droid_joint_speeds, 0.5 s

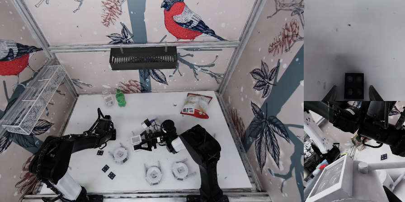R joints 32 116 45 68 -74 32, 255 35 144, -26 96 -1, 78 21 -59, 78. L joints -15 99 43 3 -9 -12, 384 229 26, 61 0 -79, 0 -100 -1, 44. Camera -97 -62 895, 65 2 -76, 0 -100 -3

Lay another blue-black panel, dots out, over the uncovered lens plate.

[0.00, 0.00, 0.00, 0.00, 0.00, 0.00, 0.31, -0.01, 0.07, -0.04, 0.11, -0.01, -0.01, 0.53]
